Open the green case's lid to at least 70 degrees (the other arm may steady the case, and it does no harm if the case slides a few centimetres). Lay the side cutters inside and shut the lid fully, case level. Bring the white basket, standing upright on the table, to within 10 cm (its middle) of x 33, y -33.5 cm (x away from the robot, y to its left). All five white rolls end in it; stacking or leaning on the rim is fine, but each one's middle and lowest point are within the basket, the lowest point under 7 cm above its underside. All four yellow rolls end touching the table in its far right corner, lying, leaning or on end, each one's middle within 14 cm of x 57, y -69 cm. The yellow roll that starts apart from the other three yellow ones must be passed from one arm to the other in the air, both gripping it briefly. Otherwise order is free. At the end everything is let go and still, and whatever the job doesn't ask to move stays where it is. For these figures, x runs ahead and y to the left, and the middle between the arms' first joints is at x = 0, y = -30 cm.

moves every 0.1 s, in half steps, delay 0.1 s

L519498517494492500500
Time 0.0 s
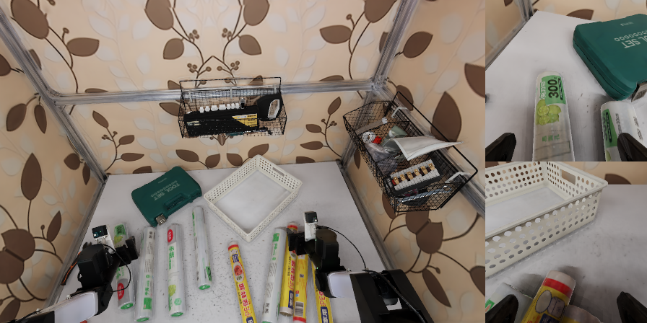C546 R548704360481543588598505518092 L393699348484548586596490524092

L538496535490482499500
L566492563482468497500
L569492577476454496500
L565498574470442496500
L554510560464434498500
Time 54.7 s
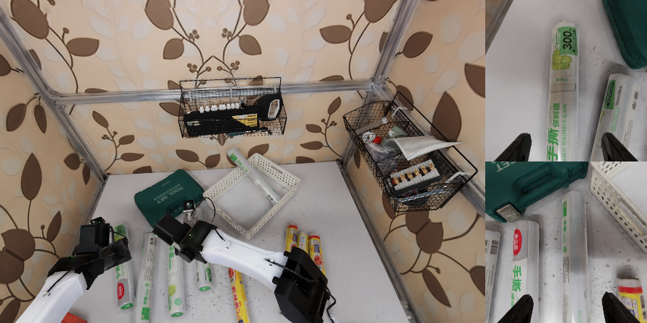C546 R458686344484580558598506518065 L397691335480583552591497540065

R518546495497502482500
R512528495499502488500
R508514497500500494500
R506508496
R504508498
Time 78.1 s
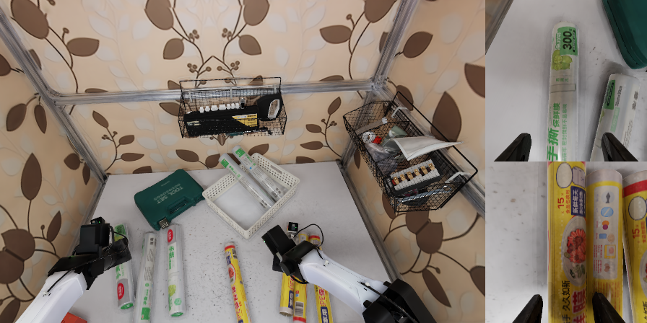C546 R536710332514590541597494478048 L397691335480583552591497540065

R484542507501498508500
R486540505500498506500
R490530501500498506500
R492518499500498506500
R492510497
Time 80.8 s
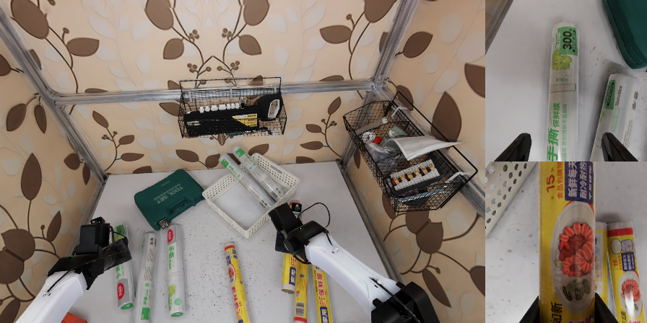C546 R543695345516590541597493478040 L397691335480583552591497540065

R615486604491482459490
R613480614497482460490
R612476624501482460490
R612478632503482460490
R614484632503482458490
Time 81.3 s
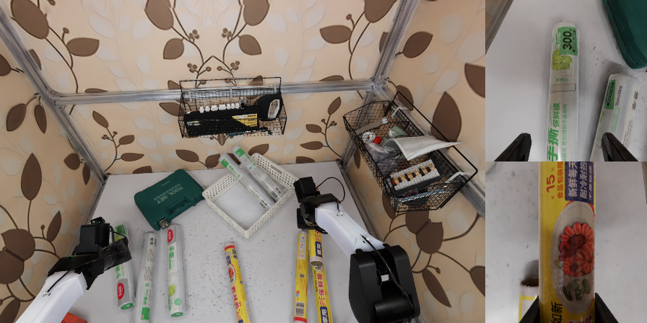C546 R563697363530589535595473486040 L397691335480583552591497540065

R616488632503484458490
R618490632503486458490
R618492632503486458490
R612496628504488464490
R606502619504490470490
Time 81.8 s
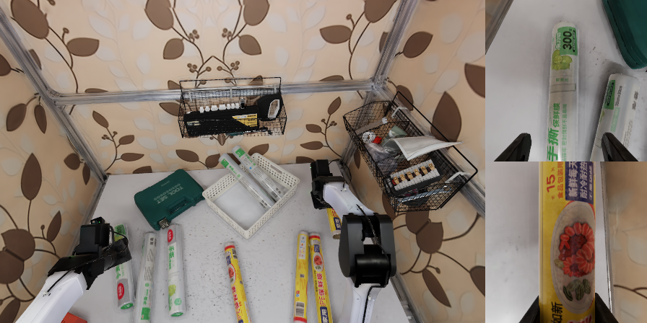C546 R584701387545582536589454495040 L397691335480583552591497540065

R578520595506492494490
R551536572507496514490
R523542546506496526490
R504542536508496531490
R492536526508498525490
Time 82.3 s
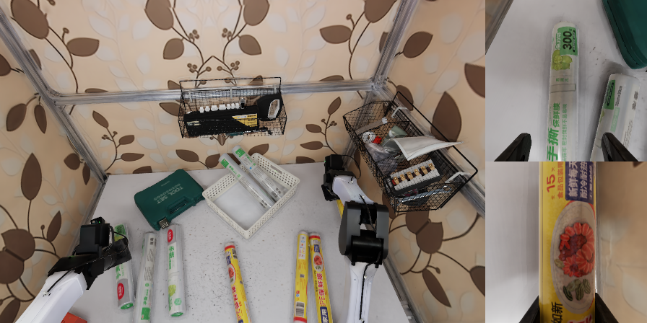C546 R598710400542583536589455498040 L397691335480583552591497540065

R492528526511498519490
R494514524511500513490
R499506520509502509490
R503504514508504505490
R505504510506504502490
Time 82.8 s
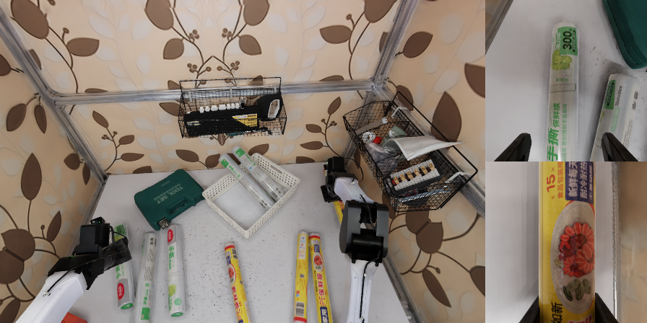C546 R595715402533586539593464500040 L397691335480583552591497540065

R507504511506504502490
R507504509504504502490
R506504506
R506502504
R502494506
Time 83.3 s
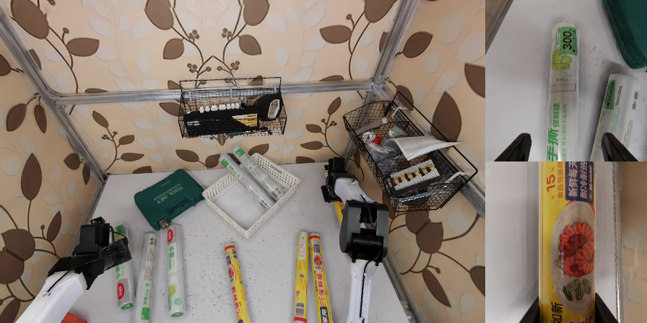C546 R596716402533586539594465498040 L397691335480583552591497540065

R501490508
R500490506
R500490506
R500492506
R502492504
R500494502
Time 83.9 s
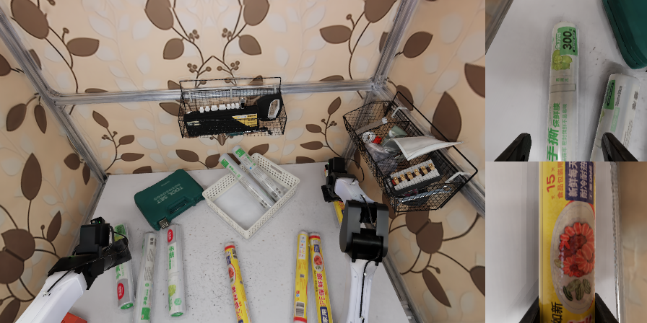C546 R596716403533586540594465498040 L397691335480583552591497540065

hold
hold
R500498500500500500514
R500498500500500500511
R500498500500500500508
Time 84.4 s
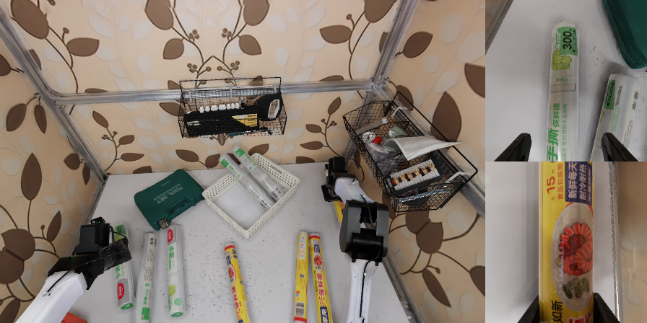C546 R596715403533585540594465497046 L397691335480583552591497540065

hold
R498504496
R498502496
R489474483499500488500 L529500490
R478446470499500478500 L557500480500504500500
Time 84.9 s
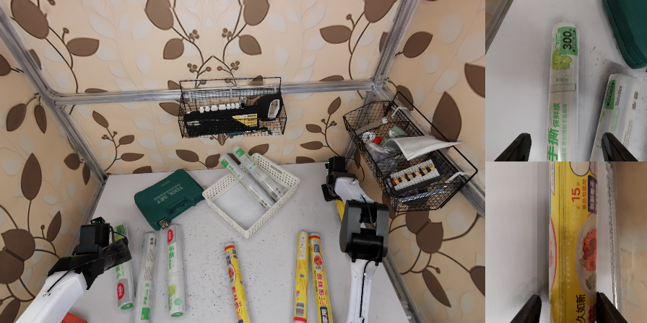C546 R596715404533585541594465497050 L397691335479583552591497540065

R462408443502500470500 L597500462
R441366430506498468500 L614502447498502500500
R419356418511496493500 L620504438498498502500
R412370408511498517500 L615508435498492502500
R409404390503498538524 L609506435498488504500
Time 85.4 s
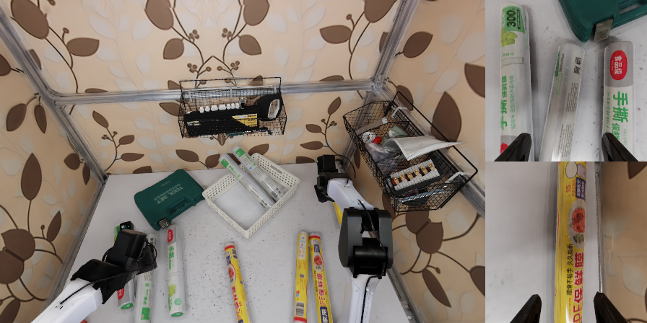C546 R586698394540580544590456499050 L423690329487583555596496528065

R396432379497496552524 L606502441500486504500
R384448374494494560513 L608496449502484504500
R370448373494490566500 L607492451504484502500
R368446375494490568500 L605492451504484502500
R372444375495490568500 L605494451504486504500
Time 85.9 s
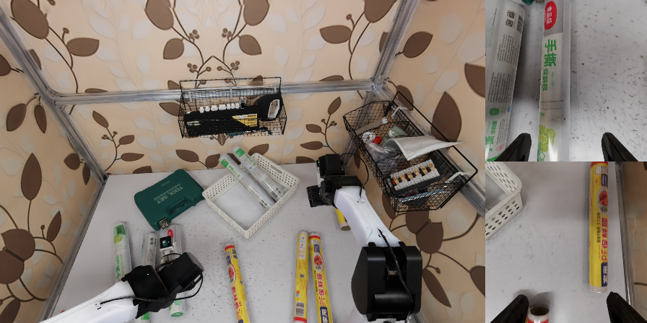C546 R565679373510586550599488500074 L455691316491584554597497522065

R383452386494490562500 L607494453504488504500
R393460395492490556500 L607496453504490506500
R415474418491492544500 L603494455504492506500
R434488434490494533500 L601496455503494508500
R459502453491496521500 L585496462503494508500
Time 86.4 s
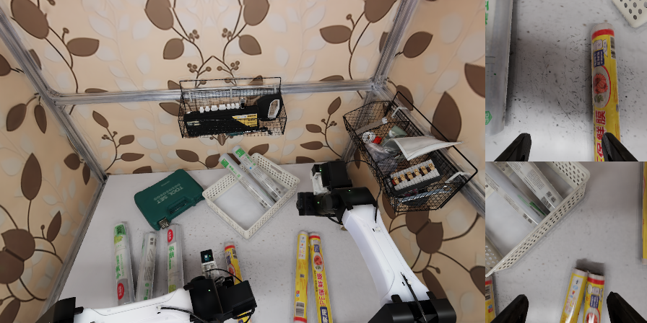C546 R549668359483584552599517504074 L482691307493584554598495521065

R474508466491496513500 L568498466505496510500
R484508473493496508500 L538498476505496512500
R487508477494496506500 L519498483505496514500
R489508477496496504500 L496498494503496514500
R491508479496496502500 L484498499503496514500
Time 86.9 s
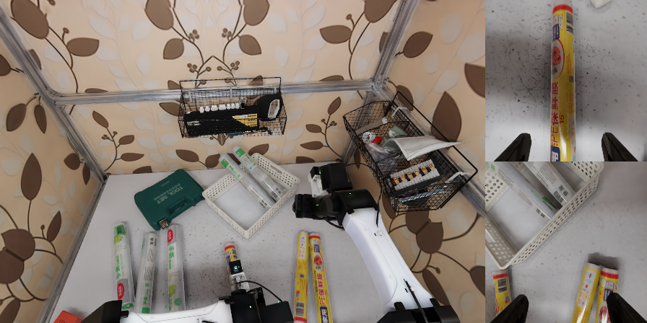C546 R546668356477584550597524504074 L499691301495584555598493520065

R493504482 L476500502503496514500
R495500490 L478500503503496512500
R496500496 L482500503503498512500
L482500503503498512500
L484500503503498510500
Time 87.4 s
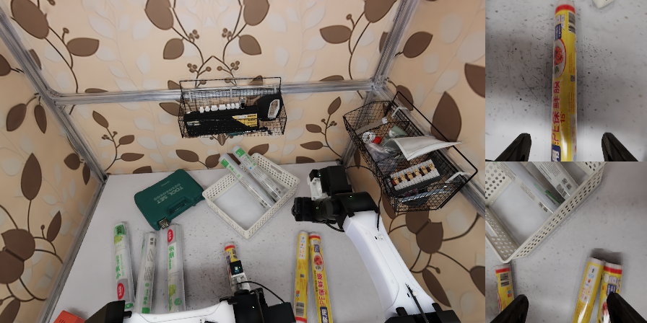C546 R545668353476584548597524505074 L498691301492583555598496521065

L488500501504498506500
L494498502
hold
hold
hold
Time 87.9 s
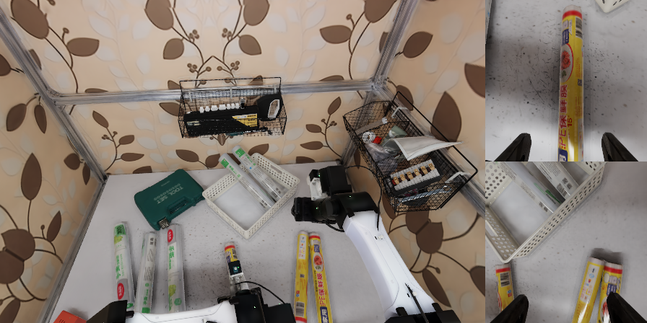C546 R545668353476584548597524505074 L496691301489582556597498522065

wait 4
L505530508492500499500
L507558516486500497500
L509592521484500497500
L507614522482500497500
L509610513484502495500
L514596505488504493500
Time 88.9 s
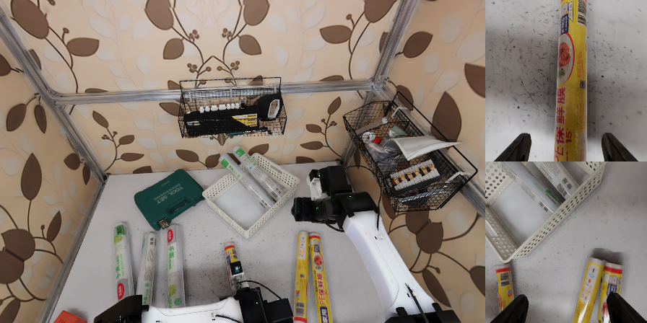C546 R545668353476584548597524505074 L496703304487584552597501523065

L514572501493504491500
L512558503495502492500
L508540503494502494500
L504526502494500494500
L500516502494500496500
